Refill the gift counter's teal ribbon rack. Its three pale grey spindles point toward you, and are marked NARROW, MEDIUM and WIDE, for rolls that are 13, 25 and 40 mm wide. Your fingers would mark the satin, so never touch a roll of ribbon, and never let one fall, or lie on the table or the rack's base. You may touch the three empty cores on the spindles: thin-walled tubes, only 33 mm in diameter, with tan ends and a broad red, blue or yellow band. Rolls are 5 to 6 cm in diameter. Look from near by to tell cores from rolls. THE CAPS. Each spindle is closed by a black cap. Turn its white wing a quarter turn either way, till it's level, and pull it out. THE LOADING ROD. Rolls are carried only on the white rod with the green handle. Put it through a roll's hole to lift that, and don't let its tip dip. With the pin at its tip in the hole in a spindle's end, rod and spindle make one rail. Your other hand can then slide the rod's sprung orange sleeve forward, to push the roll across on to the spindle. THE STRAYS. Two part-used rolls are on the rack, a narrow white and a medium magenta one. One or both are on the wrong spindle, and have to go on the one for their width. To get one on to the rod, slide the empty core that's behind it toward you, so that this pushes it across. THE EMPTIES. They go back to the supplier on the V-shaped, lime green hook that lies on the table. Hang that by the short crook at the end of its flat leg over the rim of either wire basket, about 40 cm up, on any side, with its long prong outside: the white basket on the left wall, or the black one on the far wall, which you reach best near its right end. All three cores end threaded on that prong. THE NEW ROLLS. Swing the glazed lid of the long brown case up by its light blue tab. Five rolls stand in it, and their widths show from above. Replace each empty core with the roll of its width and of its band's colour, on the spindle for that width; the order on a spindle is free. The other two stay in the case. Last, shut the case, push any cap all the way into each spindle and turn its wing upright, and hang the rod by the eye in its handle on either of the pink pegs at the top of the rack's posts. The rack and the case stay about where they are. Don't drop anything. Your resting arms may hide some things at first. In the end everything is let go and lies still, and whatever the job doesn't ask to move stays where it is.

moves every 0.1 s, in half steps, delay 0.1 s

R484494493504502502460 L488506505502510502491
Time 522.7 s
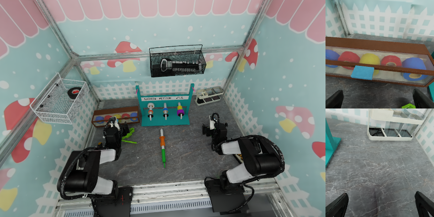C550 R582692375507541591598481501094 L424682369477530592597500525094

R469486488508506505460 L473514508504518504491
R434476475515506509469 L455526509506522506494
R414460468523510512489 L451532509506524506500
R394444467531510514494 L468518524508522507500
R390436470535514518500 L485502537510516505500
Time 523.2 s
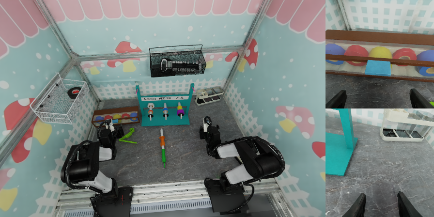C550 R568693370501539592598482506045 L414690369480534592598500521085

R387434478535516520500 L500488554512512505500
R385438484535516520500 L498478566514508505500
R388440496533516520500 L498478560512506505500
R392440503531516520500 L498484552510506505500
R393440509531516520500 L502486534508504505500
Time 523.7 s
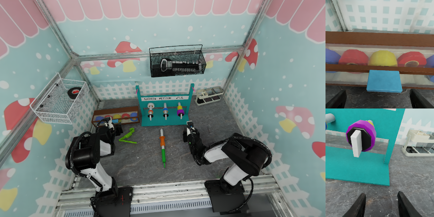C550 R541686364495525597599487509045 L411693376483533593598500517085

R387440510531514520500 L504488522506504504500
R385446514529510520500 L505486514506504502500
R387450516527508518500 L501484512508504503500
R406456524521508513500 L501484512508504503500
R422464529517506509500 L501484514508504505500
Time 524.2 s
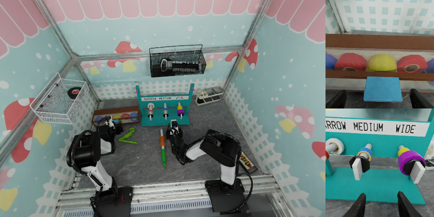C550 R512678367493507600600498507045 L411693378484533593599500516085

R455476539512506505500 L503486512506502504500
R477486545506504502500 L501490508
R495492542 L500494504
R501494542502504500500
R500500530
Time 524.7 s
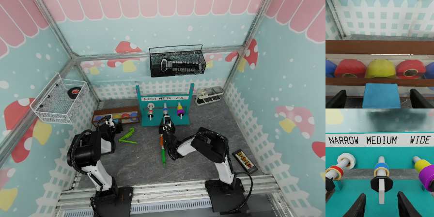C550 R503673374495500600600503505045 L412691380485530594599502515085

R495506516
R496508506
R496504506
R496504506
R496504506
R498504504
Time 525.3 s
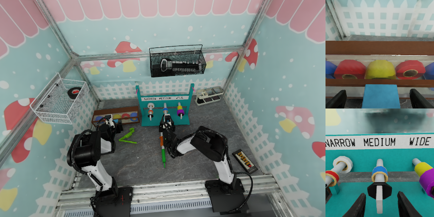C550 R503673376495499600600503505045 L412691380485529594599502515085

R500504504
R500504502
hold
hold
hold
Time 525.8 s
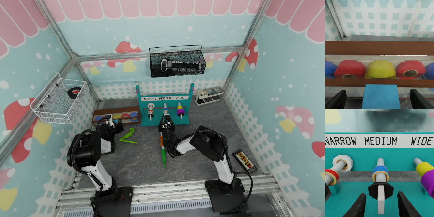C550 R503674377495500600600501505045 L412691380485529594599502515085

hold
hold
R500498500500500500460 L500502498500500498460
R500498500500500500460 L500502500500500498460
R500498500500500500477 L500502498500500498474
R500498500500500500493 L498500498500500500494
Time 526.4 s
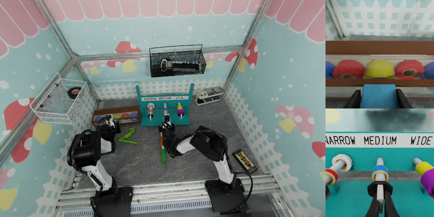C550 R503674377496500600600501504007 L412691380486530594599502514045

R500498500500500500493
R500498500500500500493
hold
R500490500500498534493 L500490502496500498507
R502482500500498566493 L500480504492500497500
R502484500497498604493 L499470510488500497500
R504486500495498630493 L499464512488500497500
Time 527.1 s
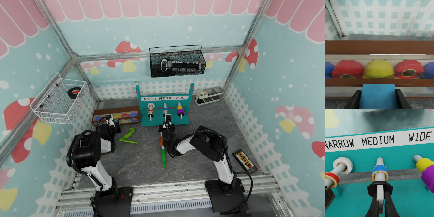C550 R503674377496500600599510504008 L412691380486531594599502514044

R504486500495496632493 L497462516488500497500
R504488500495496626493 L497458520490500499500
R504494500495496628493 L496454524490500499500
R506500500495496634493 L496450530490500499500
R506502500495496630493 L491442540490498499500
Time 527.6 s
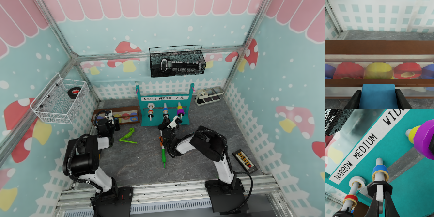C550 R503673377496501600564577502008 L412687382487542590599501514044

R506502500496496622493 L489434549490498499500
R506502502497498598493 L486430563490498499500
R500500500500500500493 L500500500500500500500
R500500500500500500493 L500500500
R500500500500500494493 L500536468
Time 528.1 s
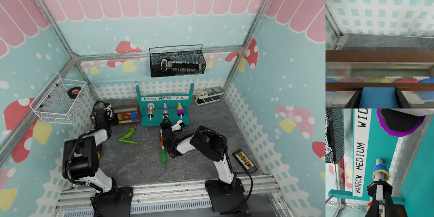C550 R503673377496501600519598500008 L411681387488546588599501514044

L503522478
L503514484
L501512486
L503512486
L503512488
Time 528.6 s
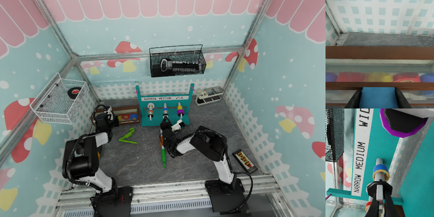C550 R503673377496501600520598500008 L412683385487545588599501514044

R502500500501500522493 L501502492
R506500500499498542493 L500494500498500502500
R506500498499498544493 L498486506
R508502495499498538493 L497480512
R509494481502500526493 L497474518494500502500
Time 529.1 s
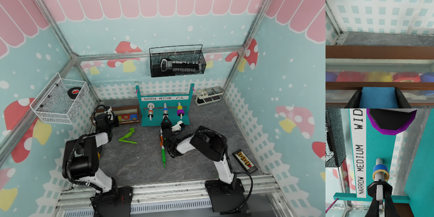C550 R503673377495501600508600499008 L412683385487545588599501514044

R512486467503500516493 L496470524494500502500
R509490451502500502493 L496466530492500501500
R512496439500500494493 L494464536494500502500
R514508445496496470493 L491462543494500502500
R513520455492492445493 L491460549496498502500
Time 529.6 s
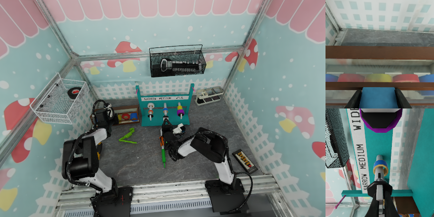C550 R504674371492501600499600499008 L411681387488553584599501514044

R516526471491486427493 L488462555496498504500
R511526479490480415493 L489470551492500503500
R509532483488474409493 L489480549490498501500
R509538485486470405493 L491486547486500501500
R513542487487468403493 L493492550484500501500
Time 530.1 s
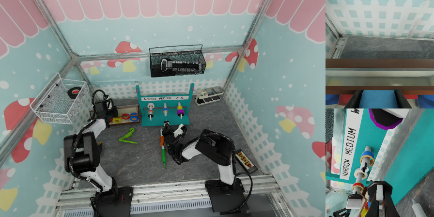C550 R505680367485513598541591494008 L410673397488557582599501514044

R517544487485466403493 L490496551482500499500
R517546485484462405493 L490504551482500499500
R517546483482460405493 L493508550480500499500
R517548483482456407493 L495514548480500499500
R517548481482452409493 L493518548480500499500
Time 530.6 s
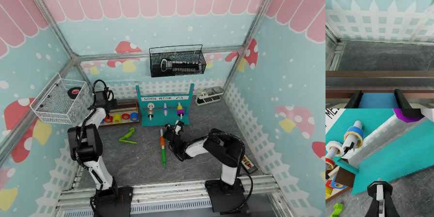C550 R507689366478534591583556499008 L409670408489563577599502513044

R515542485482450415493 L493516540484498499500
R511532489483450423493 L494514532488498499500
R505522492486456437493 L497514516492498499500
R503520492490460447493 L495512508
R501520492494472464493 L498512504
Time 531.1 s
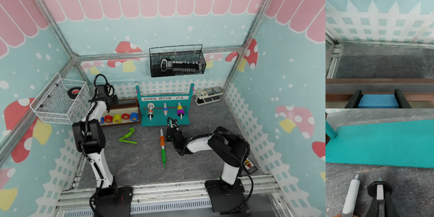C550 R510699365476555580597517517008 L408670415489567573599502513044

R500522496497480478493 L496512504
R500524498501488486493 L496512504
R502530500501494490493 L496512504
R502520500502496494493 L498512504
R500506502 L498512502
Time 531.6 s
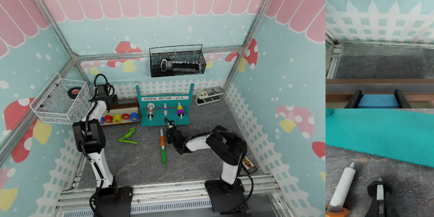C550 R511705363476563574596503529008 L408671416489568573599502513044

L498510500
L496510498
L496510498
L498510496
L498510496
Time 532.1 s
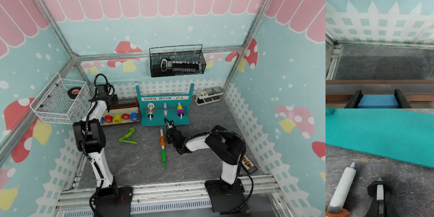C550 R510705364475562574596503529008 L408671416489568573599502513044

R504502498 L498510496
R504502498 L498510496
L498510496
L498510496
L498510496
L498508496
R502500500500502500537 L498508496496500502519
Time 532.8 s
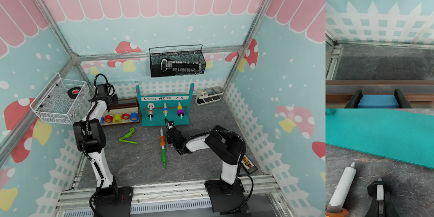C550 R510705364475562575595502530008 L408671417489567573599502513044

R502500500500502500537 L498508496496500500519
R502500500500502500526 L502502496498502500512
L510500495
L510502495498506498500
L508502495
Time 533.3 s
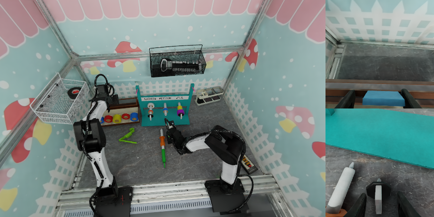C550 R511705364476561575596502530043 L406672417486568572599503516062

R505484484 L509472481
R510468471 L512440469502504498500
R514452467506502504500 L519430457504504500500
R508432470511502509500 L525414454512504503500
R511422491527504512500 L544414447524504508500
R519418509539506513500 L560414442535504512500
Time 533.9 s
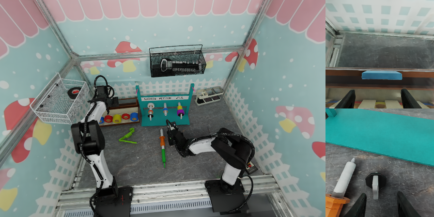C550 R514700360476559577596501529043 L408673408488573567599503515062

R532412524553512514500 L583416433543506517500
R538396535565516516500 L589412434551504517500
R541380541571520519500 L591410432557502518500
R543370543573524521500 L591406430563498516500
R545378543567528521500 L595402434569496513500
